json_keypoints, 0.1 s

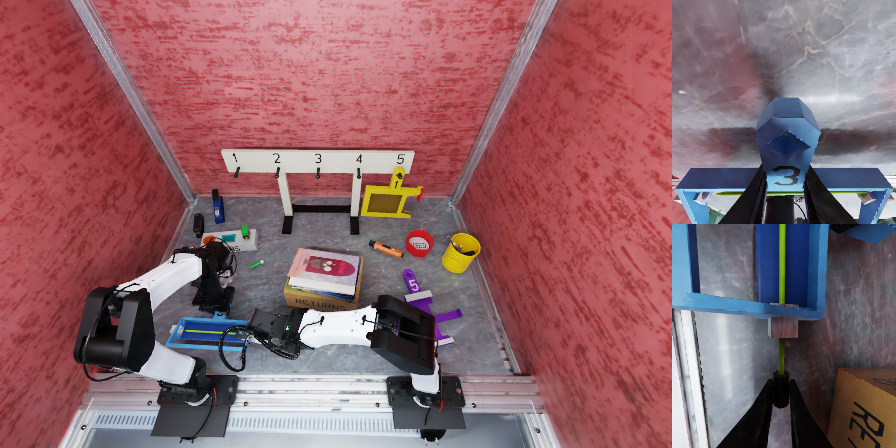R 131 108 54, 27 35 -90, 96 -5 27, 15. L 200 285 55, -17 1 -99, -5 -100 -1, 34. Camera -125 -63 881, 63 0 -77, 1 -100 0
{"right": {"points": [98.5, 65.6, 162.0, 113.9, 108.9, 49.7, 147.6, 107.3, 59.2]}, "left": {"points": [220.3, 283.5, 173.5, 199.0, 258.3, 55.1, 201.4, 312.1, 55.4]}}

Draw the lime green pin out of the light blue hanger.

{"right": {"points": [96.6, 21.5, 162.5, 119.1, 63.1, 51.7, 138.3, 62.5, 57.2]}, "left": {"points": [221.2, 283.5, 173.9, 201.5, 275.2, 55.4, 202.4, 295.2, 55.5]}}
